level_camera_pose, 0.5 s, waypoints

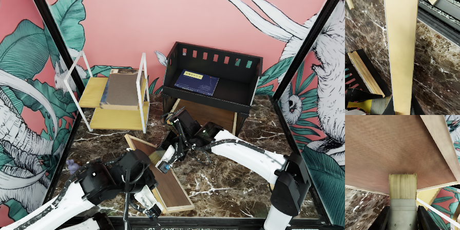R -35 694 382, -63 77 12, -67 -62 40, 37. L -61 685 250, 49 84 25, -73 55 -42, 14. Camera 880, 0 77 63, 100 0 0
R491673346437577512433438540037 L485671313549584525427555458014

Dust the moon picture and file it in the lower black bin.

R501674326434575510433436538000 L485672314548584526427555459000
